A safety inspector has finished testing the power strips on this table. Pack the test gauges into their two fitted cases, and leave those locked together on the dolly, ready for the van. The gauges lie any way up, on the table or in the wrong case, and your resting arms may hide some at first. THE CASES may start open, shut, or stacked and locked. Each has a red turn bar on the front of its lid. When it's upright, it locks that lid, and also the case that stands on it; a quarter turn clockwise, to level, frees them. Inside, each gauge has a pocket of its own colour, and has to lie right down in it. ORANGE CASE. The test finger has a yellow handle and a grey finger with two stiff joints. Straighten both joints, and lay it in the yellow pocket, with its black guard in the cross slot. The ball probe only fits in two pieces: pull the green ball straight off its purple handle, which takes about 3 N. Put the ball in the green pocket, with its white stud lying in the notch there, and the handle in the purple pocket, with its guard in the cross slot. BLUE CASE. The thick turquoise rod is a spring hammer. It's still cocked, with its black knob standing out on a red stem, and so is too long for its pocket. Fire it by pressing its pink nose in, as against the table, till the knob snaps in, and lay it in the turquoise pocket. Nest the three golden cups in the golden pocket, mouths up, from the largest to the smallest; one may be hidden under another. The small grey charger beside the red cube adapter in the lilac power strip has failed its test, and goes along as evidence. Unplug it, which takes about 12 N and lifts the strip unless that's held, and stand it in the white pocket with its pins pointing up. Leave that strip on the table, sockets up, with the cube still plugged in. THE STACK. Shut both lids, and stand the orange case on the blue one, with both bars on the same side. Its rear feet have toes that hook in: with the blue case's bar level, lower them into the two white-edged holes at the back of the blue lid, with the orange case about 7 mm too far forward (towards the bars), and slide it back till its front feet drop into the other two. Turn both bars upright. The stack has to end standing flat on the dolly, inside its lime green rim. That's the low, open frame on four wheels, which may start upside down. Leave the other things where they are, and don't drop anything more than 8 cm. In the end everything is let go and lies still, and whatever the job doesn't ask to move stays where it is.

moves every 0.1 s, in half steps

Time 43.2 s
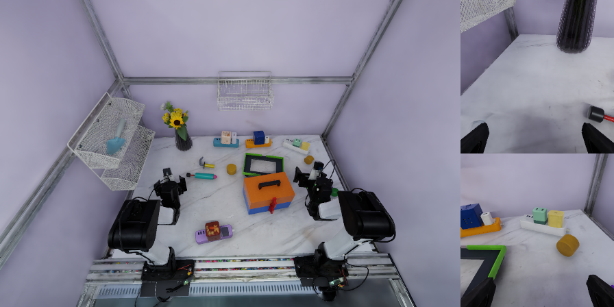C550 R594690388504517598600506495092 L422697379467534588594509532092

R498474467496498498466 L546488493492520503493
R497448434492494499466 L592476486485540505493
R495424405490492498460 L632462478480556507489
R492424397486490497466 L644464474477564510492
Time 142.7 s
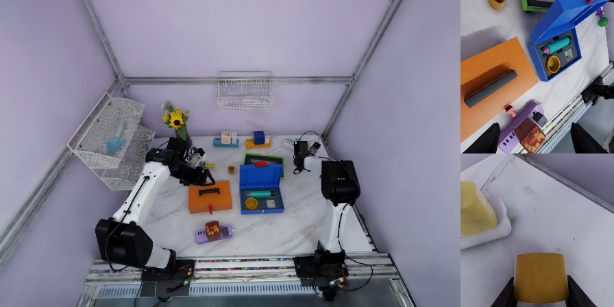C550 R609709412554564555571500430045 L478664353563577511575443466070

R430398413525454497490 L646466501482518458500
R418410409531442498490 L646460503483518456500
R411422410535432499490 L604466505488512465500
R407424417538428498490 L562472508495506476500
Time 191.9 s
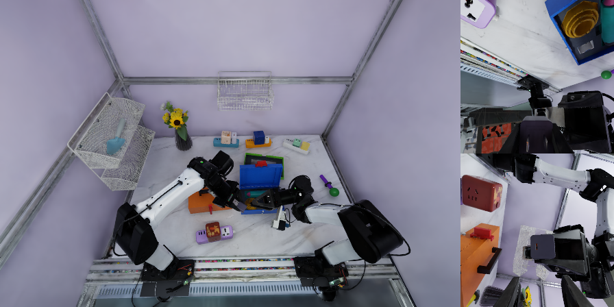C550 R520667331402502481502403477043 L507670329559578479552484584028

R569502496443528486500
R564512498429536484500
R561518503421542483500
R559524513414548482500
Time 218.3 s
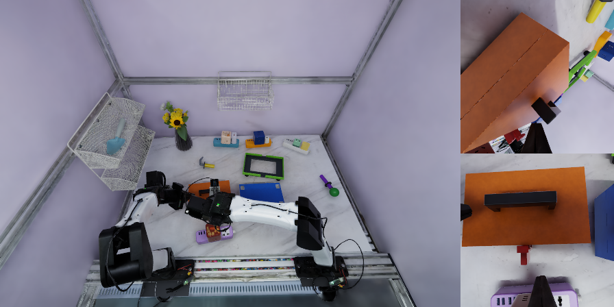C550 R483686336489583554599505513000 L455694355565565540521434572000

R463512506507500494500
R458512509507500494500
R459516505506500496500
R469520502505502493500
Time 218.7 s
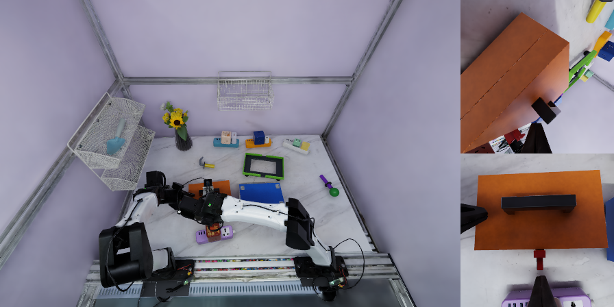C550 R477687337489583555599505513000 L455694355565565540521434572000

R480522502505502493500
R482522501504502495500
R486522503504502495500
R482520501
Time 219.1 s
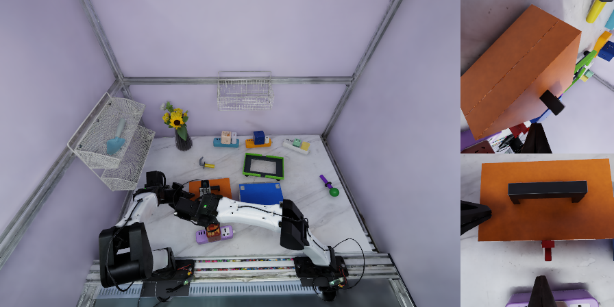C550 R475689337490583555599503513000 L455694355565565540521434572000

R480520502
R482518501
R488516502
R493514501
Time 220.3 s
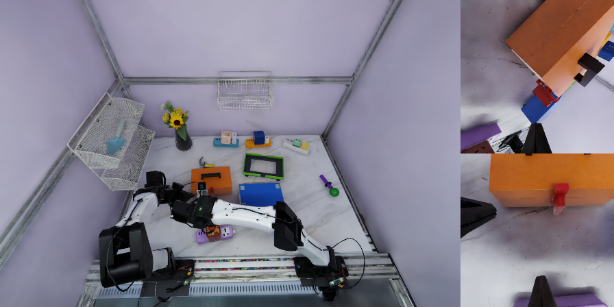C550 R472691337491582557599502512000 L455694355565565540521434572000

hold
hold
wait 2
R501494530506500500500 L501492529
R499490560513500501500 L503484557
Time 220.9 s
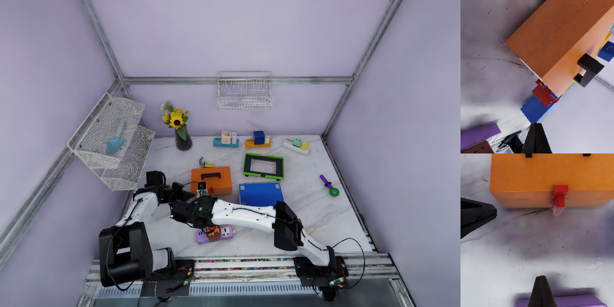C550 R472691338491581558599502513000 L455693356565565539521435573000

R501486582519502501500 L502476581
R500488575516502502500 L503480568
R498492573516500502500 L499490560
R495496561514498502500 L500502552
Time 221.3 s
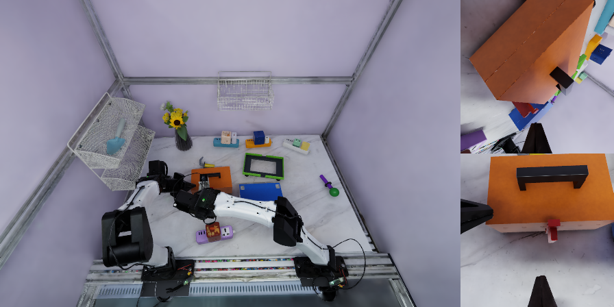C550 R473689348492577564599502510000 L456691366566564539521434572000

R493500555513498501500 L500506554
R495506545509498499500 L500504548
R499512540507498499500 L499506539
R498510532 L500508532
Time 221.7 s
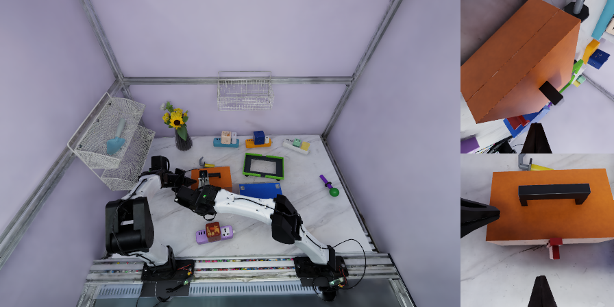C550 R472689354491574567599502511000 L456692372566565539521435573000

R497508524 L499512530
R498514521 L499512528
R501516520 L497510529
R502520520 L499510528
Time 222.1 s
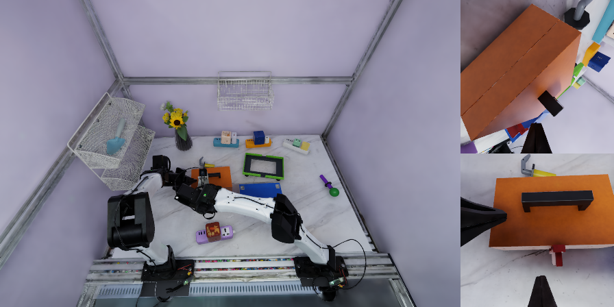C550 R471689355490573567599503512000 L456694374566565539520435573000

R504520521 L498510525
R504518517 L500506522
R504518512 L500502517
R504518510 L500500515
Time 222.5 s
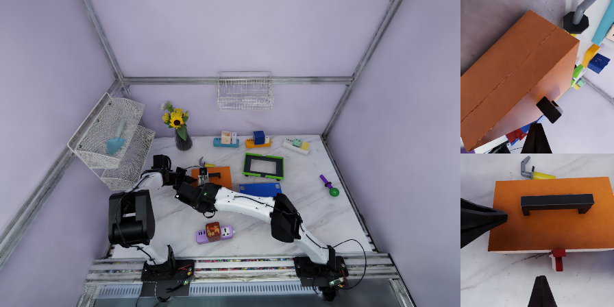C550 R471689357490573568599503512000 L456695376566565539520435573000

R505518509 L499500513
R503516508 L499502513
R502510505 L500502511
L500502506
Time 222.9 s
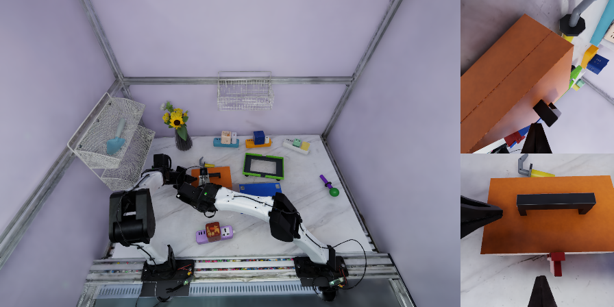C550 R472692358491573568599501512000 L456695377565565540521435573000

hold
hold
R499496497
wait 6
R500502504 L500512500
R500508511 L500524500
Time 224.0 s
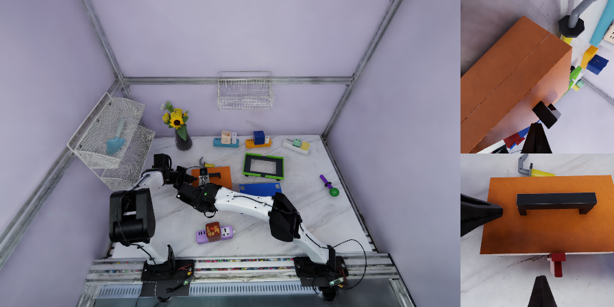C550 R472692358491573568599501512000 L455695378565565540521434572000

R499518513 L499532497
R500528515 L497538490495500502500
R504538512 L497540481491498505500
R505544509 L495538481489498506500
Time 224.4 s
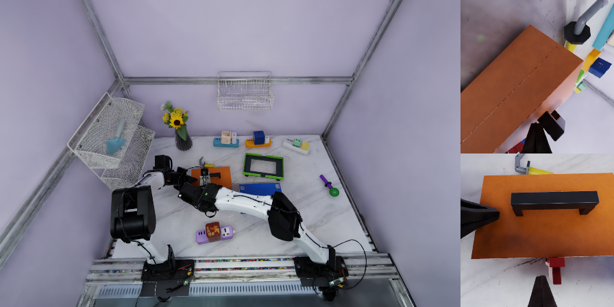C550 R473695359492573568599500511000 L455698378564566540521435573000

R510532506 L497532481491498505500
R513514505 L499524482492498503500
R517496507500500506500 L498524484492500503500
R519478508501500509500 L499524482491500501500
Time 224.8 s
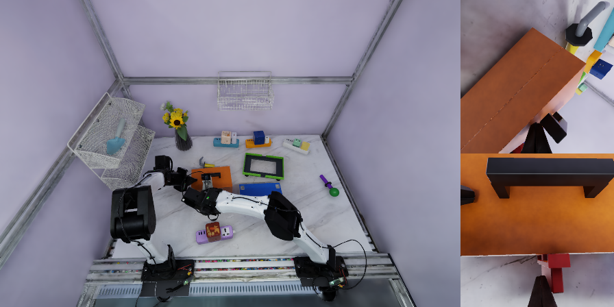C550 R475703359493574567599498512000 L455699378563566540522435573000

R518466509501500509500 L499524482491498501500
R521464513501500507500 L499524482491498501500
R521468511502500505500 L497524481490498503500
R520472510 L497524481490498503500
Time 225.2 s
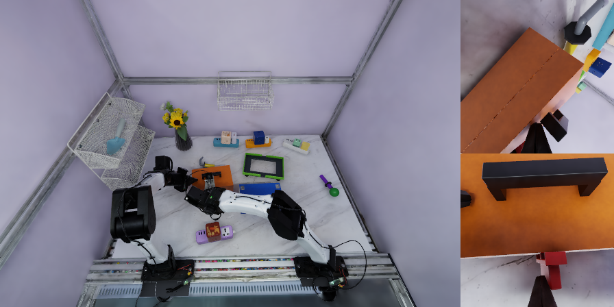C550 R477702360492574567599500512000 L455699378564565541521434572000

R520476508 L496522483490498503500
R524480510 L496522483490498504500
R522484509 L496520483490498504500
R522488509 L494520483490498504500
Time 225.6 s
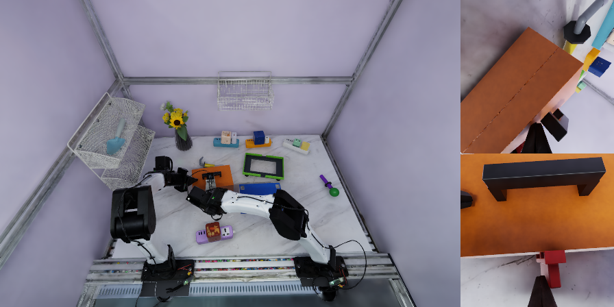C550 R477702360490573567599502513000 L456699378565564541521433571000

R522486509 L494520483490498504500
R523486507 L494522483490498504500
R523484507 L494520483490498504500
R522482509 L496520483490498504500
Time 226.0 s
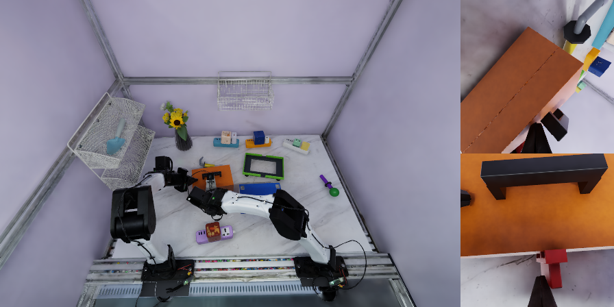C550 R478703360489573567599502513000 L456699378565564541521433571000

R522482509 L496522483490498504500
R523482507 L494522483490498504500
R520482508 L493520484490498504500
R513484505 L493522484489498506500
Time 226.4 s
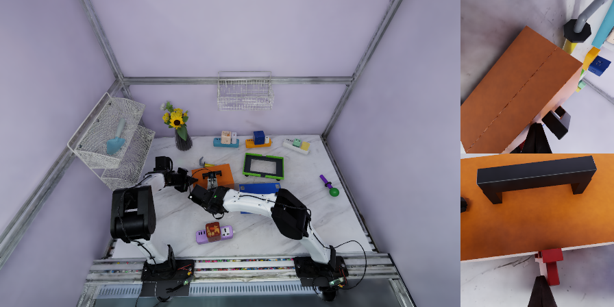C550 R479701361489574567599503513000 L456699378565564541521433571000

R507490503 L493520484489498506500
R504496500 L493520484489498506500
L493520484489496506500
L493520484489498506500
L491520485489496506500
R498490488502504501500 L496498490495498502500
R492478477503504503500 L498474495498500499500
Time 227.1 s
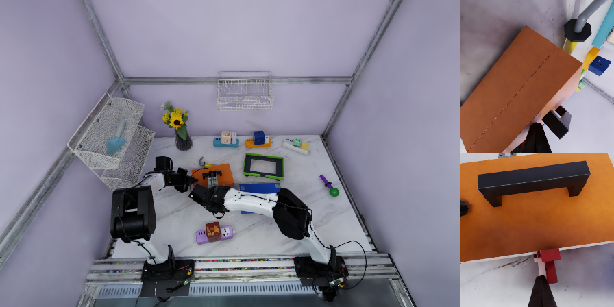C550 R480700361490574567599502512000 L456699378565564540521433571000

R490474477504516521500 L500456494504506502514
R486470481507528542500 L503436497511514505506
R482472486510538560500 L507434503528532511507
R470474488513544574500 L514436508544550514500
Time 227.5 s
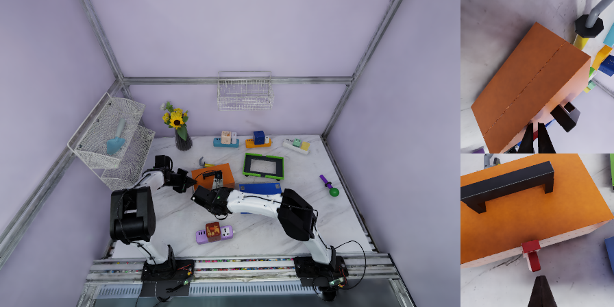C550 R484699359493571570599512499000 L455698374563570534530438572006

R456474491515546584500 L518432518561562514509
R449472492516546588500 L522430526570570513507
R450472495513532570500 L524432531575574513510
R454472496509520553500 L527430535577576512507
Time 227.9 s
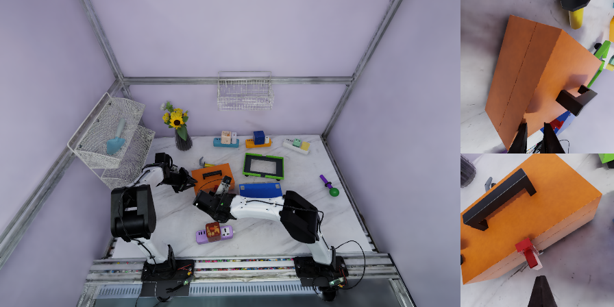C550 R483698358489564576590538481000 L455697373564572527556432548018

R458472498506510537500 L529428535580578511510
R461478495506504528500 L531428534581580509507
R464482492504500521500 L531428534579580508510
R464484492505498519500 L531430534579578508507
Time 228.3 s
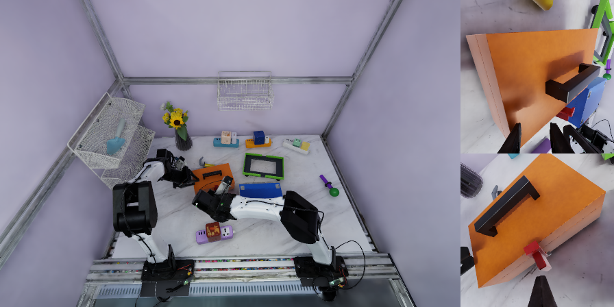C550 R481697358487562577586546478000 L457695373566573520573432507030

R469488492502498516500 L532432533579578508511
R478490495502498512500 L530432532579578508507
R489494500501498507500 L530434534578578510510
R494498500 L529436535578576510507
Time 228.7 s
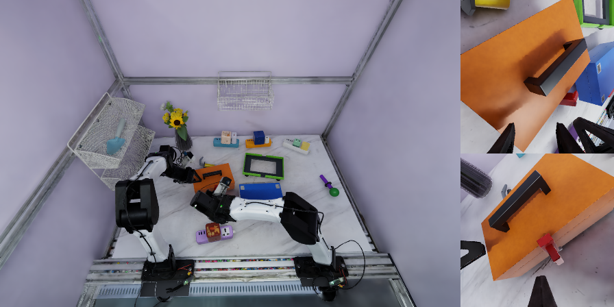C550 R478695357483560578583551479000 L460692373565575514574442465043

R498500499 L527438535576576509505
L527438535576576509500
R503504499 L526438537576576509500
R501504498 L529438535577576508500
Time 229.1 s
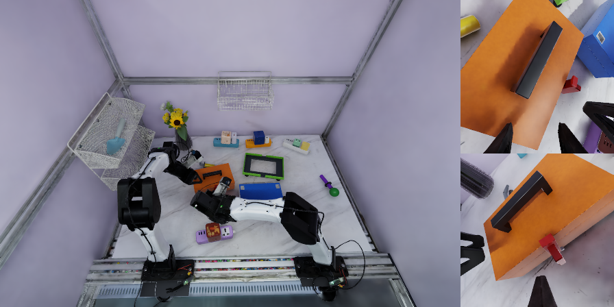C550 R478695357482559579583552480000 L461691373562578509562459433045

L531440536575574507500
L532444539573572506500
L537452547564560502500
L541460553555550498500
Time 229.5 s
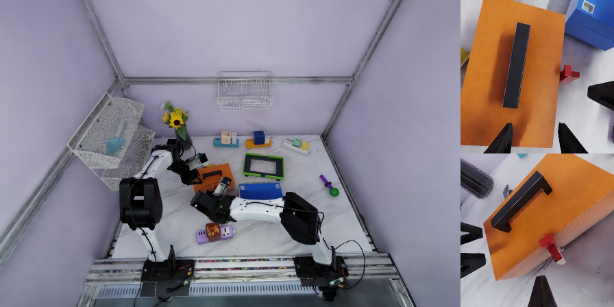C550 R478695357482559579583552480000 L463690373556582506534484408045

L547472565544532492500
L552480573538520487500
L547470569532512485500
L541458564531508482500
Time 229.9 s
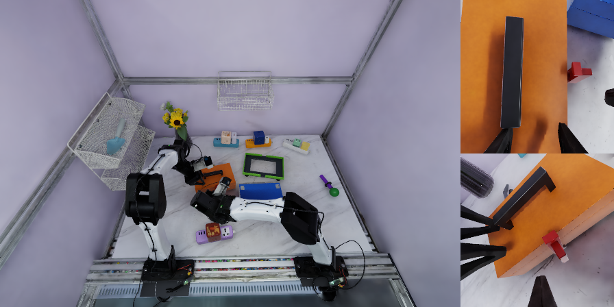C550 R478695357482559578583552480000 L466695375553585503526488404045

L537442558532506481500
L534438555532506479500
L535438553532506479500
L535438553531506478500
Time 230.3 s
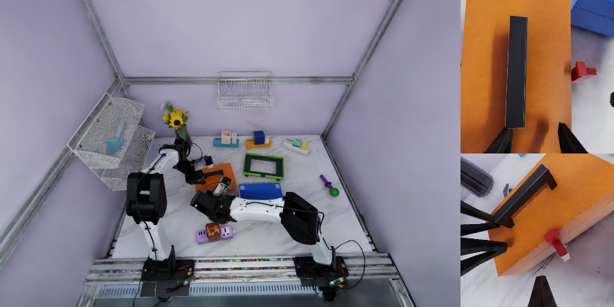C550 R478695357482560578583552480000 L466695377553585505525490404045

L533442546528506479500
L530452532521504480500
L521470513511502483500
L513480501505502489500
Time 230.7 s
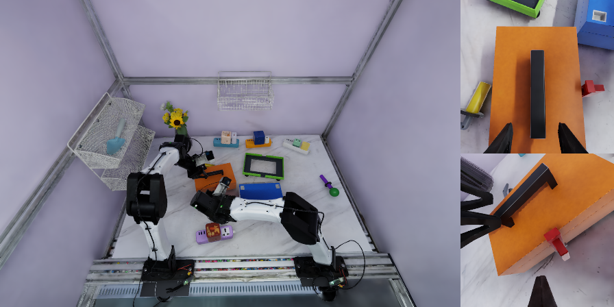C550 R478695357482560578583552480000 L470690382559580513523498403045

L506484496501500492500
L502490494
L498492495
L498498495
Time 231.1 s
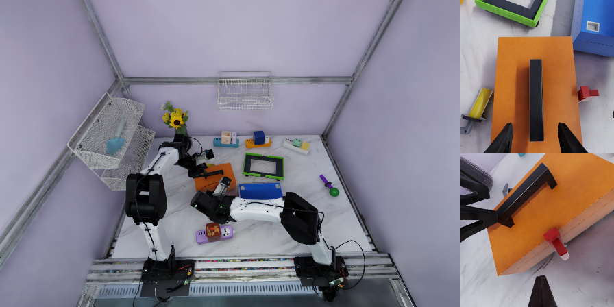C550 R478696357482560578583551480000 L471687382562578513522499402045

L497504497
L498508495
L498508495
L497508497
L497508497
L499506497
L498506499
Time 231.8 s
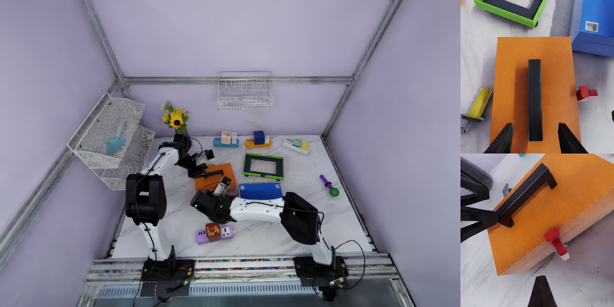C550 R478696357482560578583551480000 L471688382562578513522499402045

L498504499
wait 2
R502504505 L513514505
R503508510 L527524509501496503500
R502510512500498500500 L532532511
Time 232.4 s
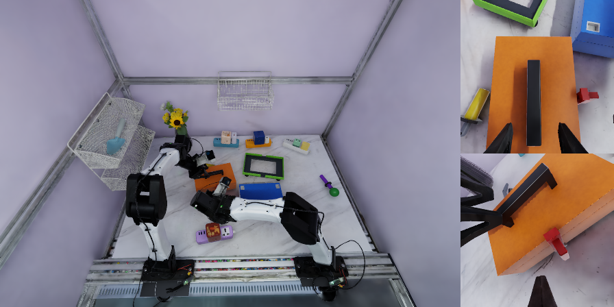C550 R478696357482560578583551480000 L471689382561578513523498403045

R500512511 L530528512
R501512513 L521524517
R498510514501498503500 L514524519
R497510512 L511530515
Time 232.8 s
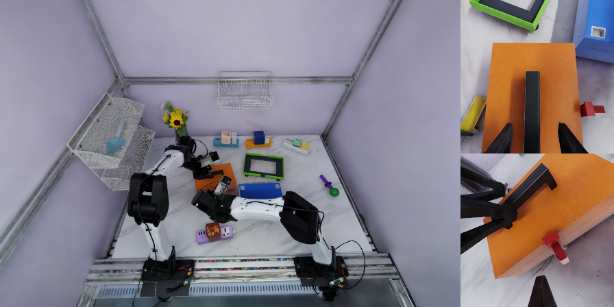C550 R478697358481560578584551481000 L476691382561578515524500403045

R498512510 L514532512
R498512510499496502500 L513536510
R497512512 L513538510497498501500
R499512513 L511538509
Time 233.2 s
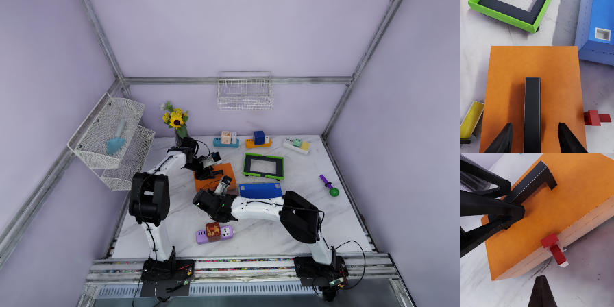C550 R479698359480560577584551482000 L478693383561578515524500403045

R498508510 L509532510
R497508507 L505526509
R498508504 L503524508
R498508504 L502524505
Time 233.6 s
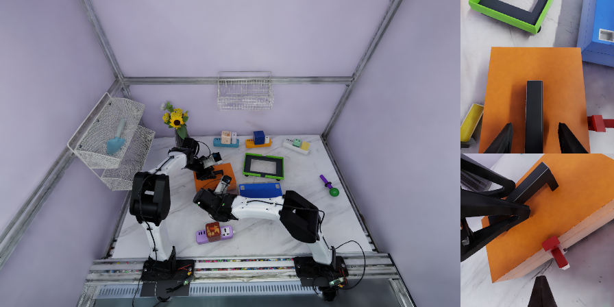C550 R478698360480560577584551482000 L479694384561577516525500403045

R498508504 L500524504
R498506504 L501524503
R498504504 L501520503
R499504502 L502512501
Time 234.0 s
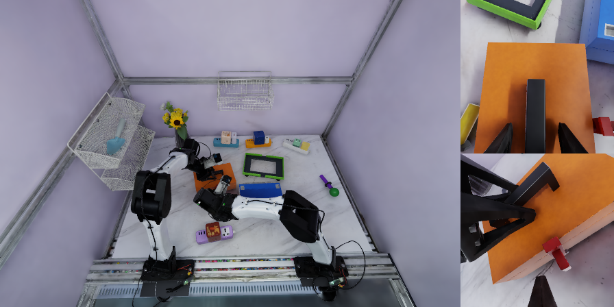C550 R478698360479560577583552482000 L479697384561578515525499403045

R500506500
R500506500
R500506500
R500506500
R500506500
R500506500
R500506500
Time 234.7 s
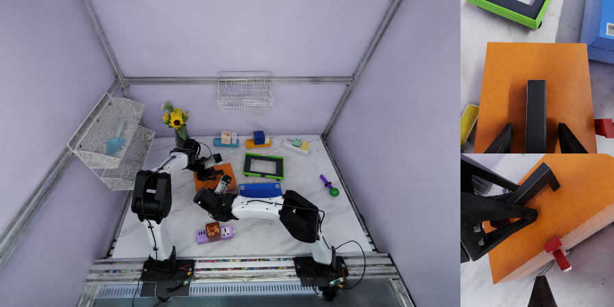C550 R478698360479560577583552483000 L479697384561578515525499403045

R500506500 L500500500500500500460
R500504500 L500500500500500500460
L500500500500500500475
L498500499498500499485
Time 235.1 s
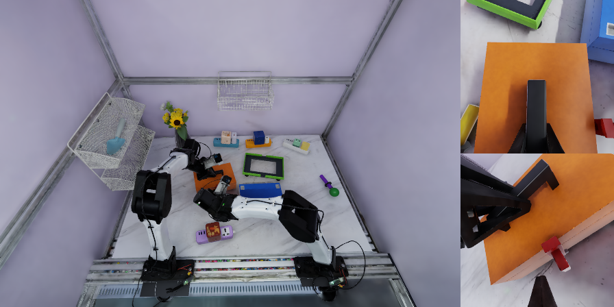C550 R478698360479560577584552482000 L479697384561578515525499403016

L498500499500500500485
L500500500498500499485
R502502505
R505504509
R508506512
R513506512
R519506508
